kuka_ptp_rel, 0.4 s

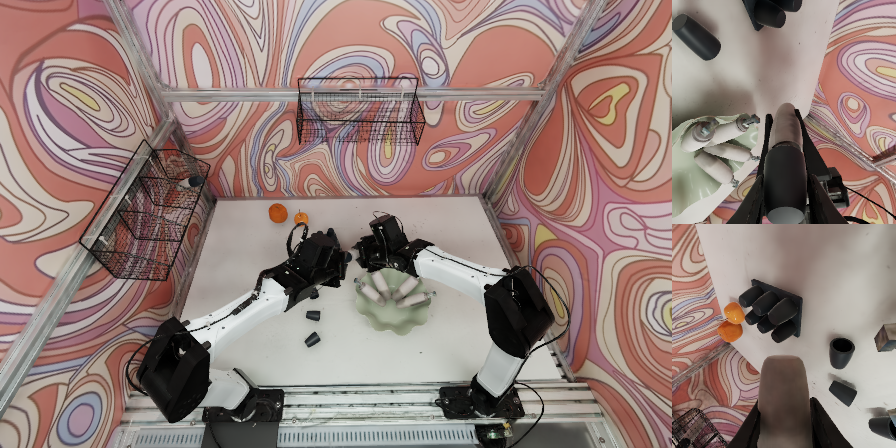R joints 36 103 72 -14 -7 106, 385 -1 139, 49 51 -70, -74 -18 -65, 32. L joints -39 80 55 -11 0 -116, 326 41 193, 63 -50 -59, 69 1 72, 31. Camera -119 65 896, 63 0 -78, -1 -100 -1

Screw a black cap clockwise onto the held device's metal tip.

R: PTP_REL {A1 0.08, A2 1.19, A3 2.59, A4 -5.26, A5 -0.63, A6 -1.92}
R: GRIP(0.0)
L: PTP_REL {A1 -0.52, A2 -0.27, A3 -2.64, A4 2.35, A5 -0.81, A6 29.55}
L: GRIP(24.4)
